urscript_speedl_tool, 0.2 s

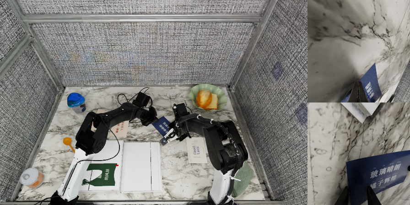R 105 869 497, -23 93 29, -58 -37 72, 29. L 15 874 592, 61 76 22, 72 -65 26, 0. Camera 888, 0 77 64, 100 0 0

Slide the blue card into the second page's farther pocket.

speedl(in_tool([0.003, 0.001, -0.010, -0.28, 0.01, 0.01]), a=5) # right
rq_move(179) # right
speedl(in_tool([0.000, 0.003, -0.004, 0.00, 0.00, 0.00]), a=5) # left
rq_move(255) # left
